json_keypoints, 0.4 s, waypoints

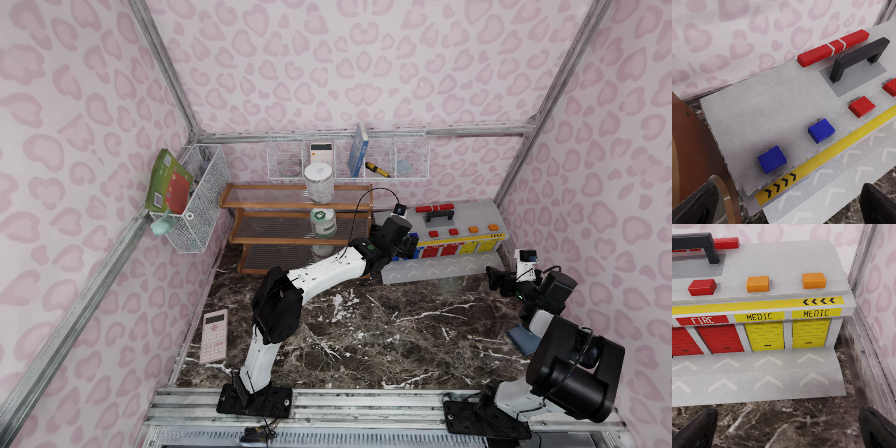R 381 -423 132, 92 12 -37, 12 -99 -3, 88. L 440 -86 211, 79 -31 -53, -36 -93 0, 88. Camera -133 25 898, 66 9 -74, 8 -100 -5
{"right": {"points": [270.3, -437.5, 175.7, 374.4, -369.1, 133.3, 387.4, -476.4, 130.1]}, "left": {"points": [345.4, -49.5, 274.8, 420.3, -137.0, 210.9, 459.6, -36.0, 210.7]}}

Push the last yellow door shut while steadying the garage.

{"right": {"points": [269.9, -436.3, 175.1, 373.3, -367.4, 131.1, 386.3, -475.5, 127.2]}, "left": {"points": [291.0, -30.4, 271.5, 365.5, -118.6, 208.1, 405.9, -17.6, 208.4]}}
